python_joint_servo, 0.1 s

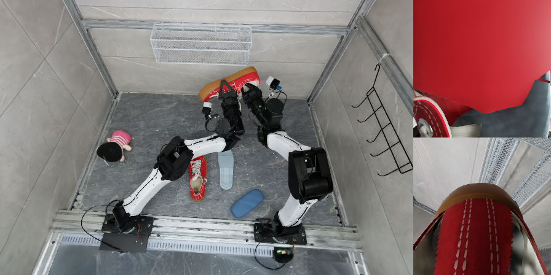R joints 14 99 60 54 -19 72, 489 -131 345, 81 53 25, 41 -20 -89, 11. L joints -51 147 118 78 -60 -63, 485 -63 325, 88 28 38, -44 18 88, 86. Camera -174 -27 938, 56 3 -83, 6 -100 0
right.servo_j([0.236, 1.721, 1.050, 0.937, -0.335, 1.254])
right.gripper.move(0.011)
left.servo_j([-0.890, 2.567, 2.063, 1.359, -1.039, -1.097])
left.gripper.move(0.086)

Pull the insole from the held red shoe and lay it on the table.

right.servo_j([0.231, 1.711, 0.998, 1.051, -0.353, 1.272])
right.gripper.move(0.007)
left.servo_j([-0.890, 2.556, 2.042, 1.339, -1.037, -1.112])
left.gripper.move(0.045)
